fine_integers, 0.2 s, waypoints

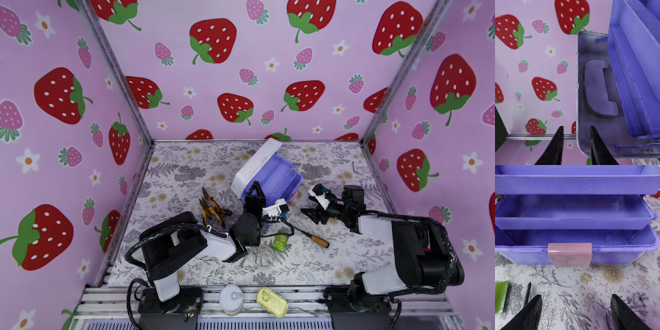R 318 -185 86, 52 70 -49, 80 -60 0, 68. L 316 25 217, 99 -9 7, 9 12 -99, 26. Camera -124 53 877, 63 0 -78, -1 -100 0
31752,-18454,8596,-21285,-10710,-12394,6776,31601,2478,21690,-10187,12680,-12200,2645

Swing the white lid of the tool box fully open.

31724,-18430,8600,-21283,-10711,-12394,6790,31878,2649,21695,-10217,12697,-12258,2627
